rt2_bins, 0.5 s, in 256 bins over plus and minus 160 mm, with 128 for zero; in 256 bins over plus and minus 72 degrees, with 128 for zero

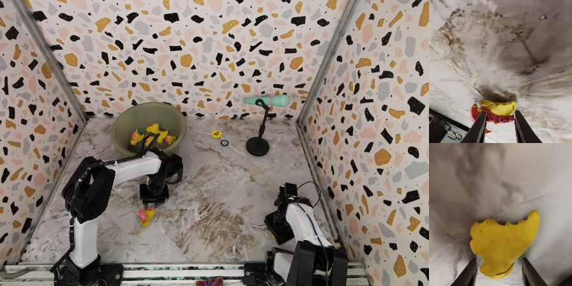R 127 -331 14, -1 2 -100, -91 -42 1, 49. L 234 142 39, -21 28 -93, 19 -93 -32, 31. Camera -161 -72 876, 65 -4 -76, -2 -100 3

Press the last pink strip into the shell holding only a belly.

0 128 128 128 128 128 128 116 125 131 120 130 130 128 255
